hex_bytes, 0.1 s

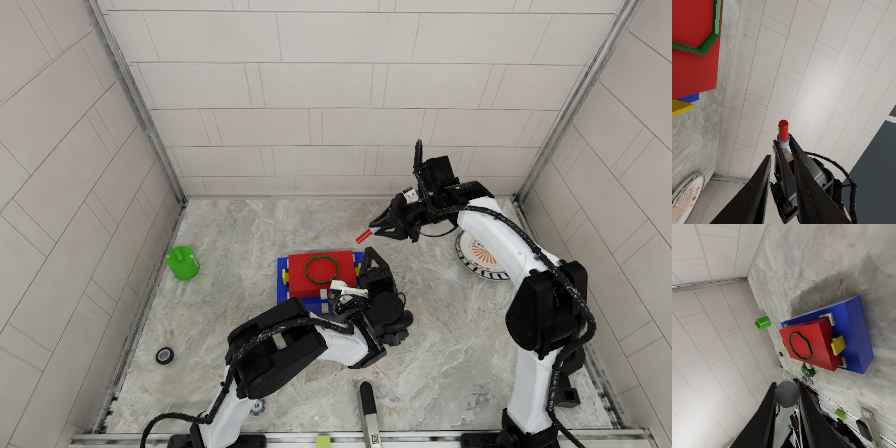R 101 656 550, -78 60 15, 54 78 -32, 20. L 84 673 481, -19 -7 98, -30 -95 -12, 24. Camera 886, 1 76 65, 100 -1 0

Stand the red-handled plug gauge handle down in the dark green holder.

800800800800800800DC88228058048257E083DBB3
